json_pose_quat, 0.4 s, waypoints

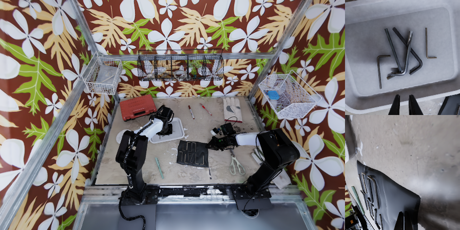R 275 -120 17, 12 68 -72, -11 -71 -69, 0. L 368 154 75, 29 -6 -95, -4 -100 5, 12. Camera -118 114 892, 61 -1 -79, -5 -100 -2
{"right": {"position": [0.275, -0.120, 0.017], "rotation": [0.371, -0.925, 0.077, -0.036], "gripper": 0.000}, "left": {"position": [0.368, 0.154, 0.075], "rotation": [0.026, 0.988, -0.017, 0.149], "gripper": 0.012}}

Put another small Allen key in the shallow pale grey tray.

{"right": {"position": [0.268, -0.128, -0.006], "rotation": [0.337, -0.937, 0.087, -0.022]}, "left": {"position": [0.275, 0.076, 0.082], "rotation": [0.049, 0.986, -0.055, 0.149], "gripper": 0.016}}
